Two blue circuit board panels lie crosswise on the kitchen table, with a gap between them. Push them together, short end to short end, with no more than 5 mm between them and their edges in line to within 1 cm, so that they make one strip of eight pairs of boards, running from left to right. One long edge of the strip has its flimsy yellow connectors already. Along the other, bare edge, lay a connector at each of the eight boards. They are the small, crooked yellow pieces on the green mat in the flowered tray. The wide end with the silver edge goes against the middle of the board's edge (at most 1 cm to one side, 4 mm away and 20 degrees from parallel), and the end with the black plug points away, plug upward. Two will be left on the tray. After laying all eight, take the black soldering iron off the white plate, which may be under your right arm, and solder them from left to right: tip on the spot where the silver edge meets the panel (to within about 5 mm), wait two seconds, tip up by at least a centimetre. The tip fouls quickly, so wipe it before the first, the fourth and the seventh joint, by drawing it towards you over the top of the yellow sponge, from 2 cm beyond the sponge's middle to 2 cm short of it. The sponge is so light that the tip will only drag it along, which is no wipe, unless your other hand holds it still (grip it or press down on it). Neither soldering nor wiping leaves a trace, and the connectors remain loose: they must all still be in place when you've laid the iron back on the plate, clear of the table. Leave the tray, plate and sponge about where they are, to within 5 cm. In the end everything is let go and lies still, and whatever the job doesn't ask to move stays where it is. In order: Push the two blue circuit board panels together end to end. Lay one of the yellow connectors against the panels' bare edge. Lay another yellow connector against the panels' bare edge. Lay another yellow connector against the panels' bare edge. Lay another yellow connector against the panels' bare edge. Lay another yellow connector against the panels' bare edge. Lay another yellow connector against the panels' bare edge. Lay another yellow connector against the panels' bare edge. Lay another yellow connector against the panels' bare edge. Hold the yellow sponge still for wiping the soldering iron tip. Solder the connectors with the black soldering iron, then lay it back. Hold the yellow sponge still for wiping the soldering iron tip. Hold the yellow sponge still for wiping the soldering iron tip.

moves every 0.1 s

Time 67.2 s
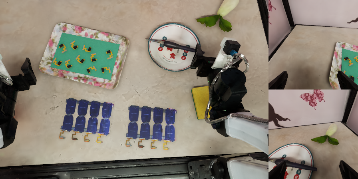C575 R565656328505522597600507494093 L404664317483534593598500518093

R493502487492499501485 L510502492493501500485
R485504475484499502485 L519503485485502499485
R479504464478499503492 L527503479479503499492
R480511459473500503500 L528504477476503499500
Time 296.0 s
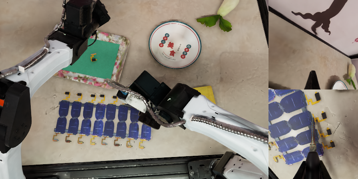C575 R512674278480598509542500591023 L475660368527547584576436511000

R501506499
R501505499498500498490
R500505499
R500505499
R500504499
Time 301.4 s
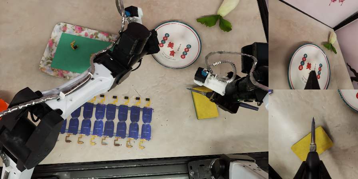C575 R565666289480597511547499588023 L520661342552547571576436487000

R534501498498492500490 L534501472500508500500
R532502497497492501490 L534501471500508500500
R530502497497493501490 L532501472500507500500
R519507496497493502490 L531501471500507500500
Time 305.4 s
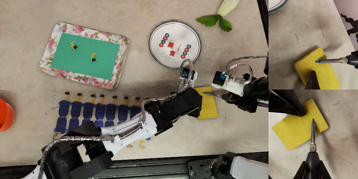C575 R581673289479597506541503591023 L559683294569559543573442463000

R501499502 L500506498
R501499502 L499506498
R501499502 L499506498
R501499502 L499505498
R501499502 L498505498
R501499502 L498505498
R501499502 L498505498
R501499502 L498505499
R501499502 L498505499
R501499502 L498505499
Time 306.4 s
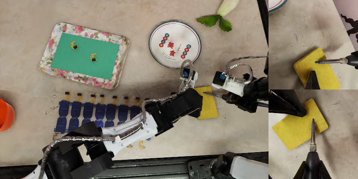C575 R581673289479598506541503591023 L559683294569559543573442463000

R501499502 L498505499
R501499502 L498504499
R501499502 L498505499
R501499502 L498504499
L498504499
R500499502 L498504499
R501499499 L498504499
R501499496 L498504499
R502500488 L498504499
R503500479 L498504499
R502502471 L498504499
R501504467 L498504499
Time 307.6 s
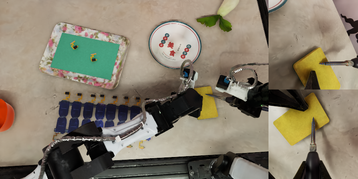C575 R583672286481598510543499590023 L559683294569559543573442463000

R499505466497498501490 L498504499
R498505465497498502490 L498503500
R497505464496497502490 L498503500
R496505463496497503490 L498503500
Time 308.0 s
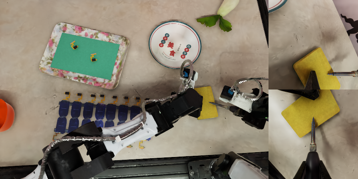C575 R585672278482598512544497590023 L559683294569559543573442463000

R494505470496497503490 L499503500
R493505476496497503490 L498503500
R492498483495496503490 L498503500
R492492486496497503490 L498503500
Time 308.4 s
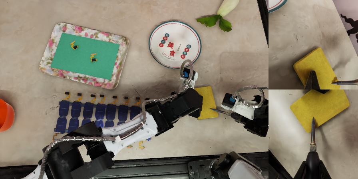C575 R586672273482598510542498591023 L559683294569559543573442463000

R493492489496498503490 L499500500
R495493493498499502490 L499497500500500500500
R495496494498499502490 L500493501500500499500
R495499494498499502490 L500489501
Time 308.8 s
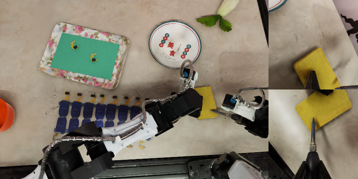C575 R585670272481598509542500591023 L559683294569559543573442463000

R496499495 L501482501501500497500
R496499495 L502475502502500496500
R497499496 L502461505503500494500
R498499497 L502447508504499491500
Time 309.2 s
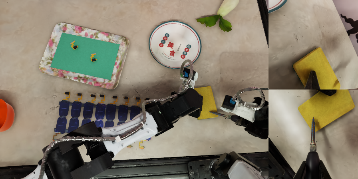C575 R584670271480598508541501591023 L559683294568559543573443463000

R498499499 L498436517505497490500
L494426525506496488500
L497427523507496487500
L500429523507497486500
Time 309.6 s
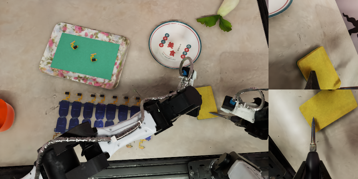C575 R584670270480598507541502591023 L557682294567562542575444464000

L503429522508497485500
L506430519509497484500
L508429518509497484500
L508429518509498483500
L508428518509498483500
L509428518509498483500
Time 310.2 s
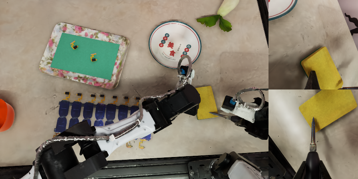C575 R584670271480598507541502591023 L556682295566563542575444465000

L509428519510497483500
L509431517509498484500
R497491501 L502436525509496485500
R494482501 L493448532507494488500
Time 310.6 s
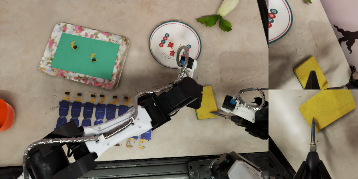C575 R584670271480598507541502591023 L556670299570555546571440464000

R492479501 L489465533505493492500
R479485500499501502490 L483482535503493495500
R468493499498501503490 L481489535503493497500
R459497499498502504490 L479490536503492497500
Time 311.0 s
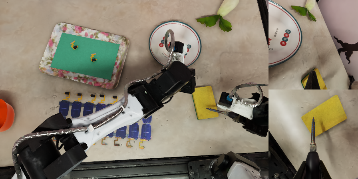C575 R578663273481598510538498593023 L549663311568550554571437469000

R471500498498504503490 L486491526502494497500
R471503498497506503490 L485491525502494497500
R468507498496506503490 L483492526502494498500
R459508500496504502490 L478492532503493498500
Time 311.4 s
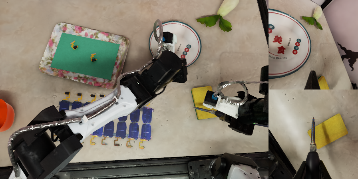C575 R567662273479597509536499593023 L542663320564550558573437474000

R472507501498506501490 L483492526503494498500
R474507504499508501490 L481492526503494498500
R473507506499509500490 L480492526503494498500
R464507507500506500490 L476492530502493498500
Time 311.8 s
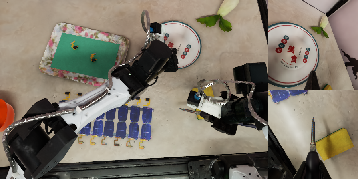C575 R556662273477597507536502593023 L535663328560549563575437479000

R476507507500507499490 L481493524502494498500
R477507509500508498490 L479493524502494499500
R474507512501508498490 L479493523502494499500
R465506513502505498490 L474493527502493499500
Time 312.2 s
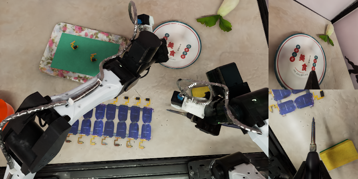C575 R546663272477597505536504593023 L527663336555549567576437484000

R476503514503506499490 L479493522502495499500
R474501518505507499490 L476493523502494499500
R470500519505507500490 L476493523503494499500
R460500519505505500490 L472494525502493499500
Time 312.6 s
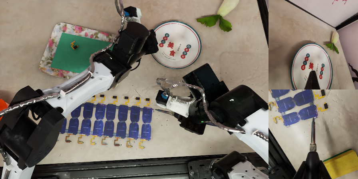C575 R536664273478597504537504593023 L518663344550549571577437490000

R471500518505506500490 L478494520502495499500
R474501518506506500490 L476494520503494499500
R475503517506506500490 L475494520503494499500
R469506517506504500490 L470494523502493499500
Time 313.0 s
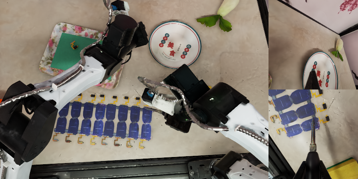C575 R528664274479598505539504592023 L509663350545549574577437495000

R476505516505504501490 L476494519502495499500
R485507516506504501490 L473494519502494500500
R491509515506504501490 L473494518502494500500
R492514514506503501490 L468494520502493500500
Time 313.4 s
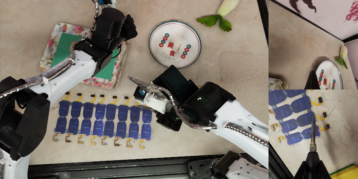C575 R523666276477597507540503591023 L499663356540549578577437500000

R495514511504502500490 L476494516502495500500
R497515508503501499490 L473491515502497503540
R499514507503501499490 L471488514501499506540
R499515506503501499490 L466485515500500509536
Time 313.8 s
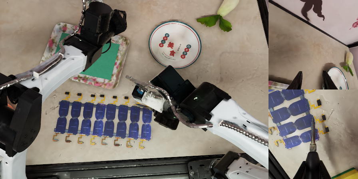C575 R522668277477597508541502591023 L488663361534551579579439506042

R500514505503501499490 L475483513501501507511
R500513506503501499490 L474480508502502507506
R500512506503501499490 L473482502501503508500
R500512505503501498490 L466483500500503510500
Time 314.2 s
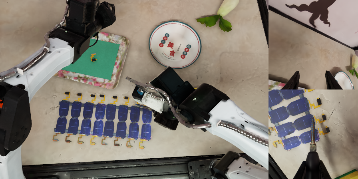C575 R522669277477597508541502591023 L479660364530553579582444507050

R501511505503501498490 L473488500500502508500
R501510505503501498490 L471494494499502509500
R501510505503501498490 L471500487497503511500
R501510505503501498490 L465502482496503512500
